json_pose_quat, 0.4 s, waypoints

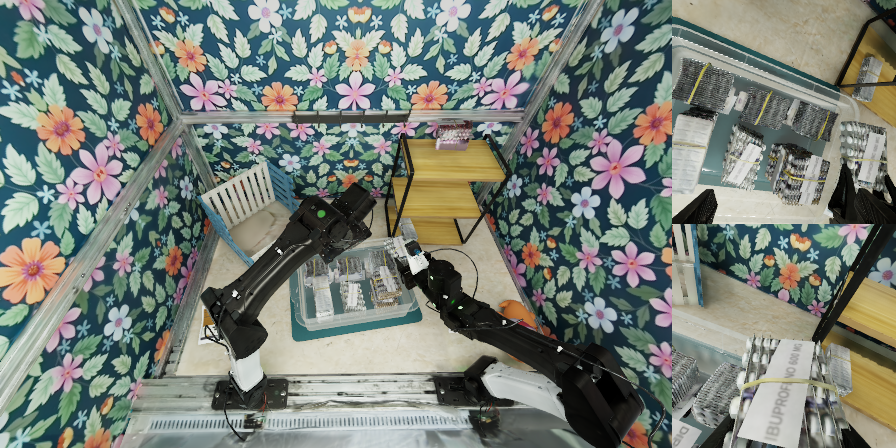R 328 -142 181, 90 30 -31, 38 -89 24, 56. L 300 46 295, 45 -15 -88, 42 -84 35, 87. Camera -120 73 885, 63 -1 -77, -1 -100 0
{"right": {"position": [0.328, -0.142, 0.181], "rotation": [0.020, -0.778, -0.229, -0.585], "gripper": 0.056}, "left": {"position": [0.300, 0.046, 0.295], "rotation": [0.134, 0.936, 0.252, 0.206], "gripper": 0.087}}

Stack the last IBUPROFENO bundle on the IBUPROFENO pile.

{"right": {"position": [0.289, -0.050, 0.220], "rotation": [-0.006, -0.714, -0.288, -0.639], "gripper": 0.042}, "left": {"position": [0.305, 0.052, 0.287], "rotation": [0.188, 0.933, 0.263, 0.159]}}
